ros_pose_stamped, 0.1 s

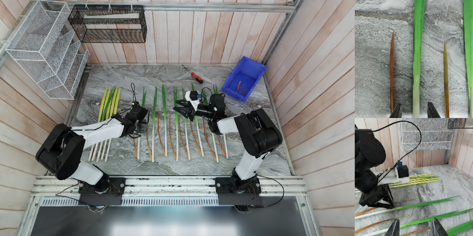R 325 -31 174, 25 97 -3, 97 -25 -2, 31. L 290 168 38, 48 2 -88, 1 -100 -1, 28. Camera -140 -26 895, 48 -1 -88, 0 -100 1
right_pose: {position: {x: 0.3254, y: -0.0306, z: 0.1743}, orientation: {x: -0.574, y: -0.433, z: -0.546, w: 0.431}}
right_gripper: {position: 0.0311}
left_pose: {position: {x: 0.2903, y: 0.1676, z: 0.0376}, orientation: {x: -0.969, y: -0.006, z: -0.248, w: 0.007}}
left_gripper: {position: 0.0281}

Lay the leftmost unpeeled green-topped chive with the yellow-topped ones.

right_pose: {position: {x: 0.3179, y: -0.0245, z: 0.1764}, orientation: {x: -0.561, y: -0.438, z: -0.547, w: 0.441}}
right_gripper: {position: 0.0319}
left_gripper: {position: 0.0284}
